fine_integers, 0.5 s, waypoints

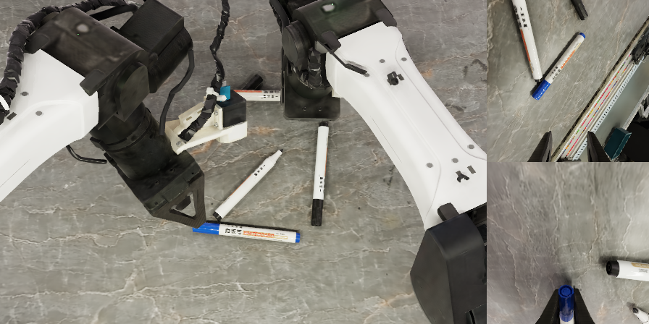R 425 -54 24, 7 5 -100, -99 -10 -7, 13. L 249 68 112, -41 -43 -81, -56 -58 59, 32. Camera 163 -5 751, 22 2 -98, 11 -99 0
42497,-5388,2444,-22700,20530,-307,1342,24931,6798,11174,23573,-9437,-3089,3244

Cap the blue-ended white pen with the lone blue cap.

40995,-6010,1386,-22904,21251,320,0,24909,6774,11161,23584,-9436,-3103,3282
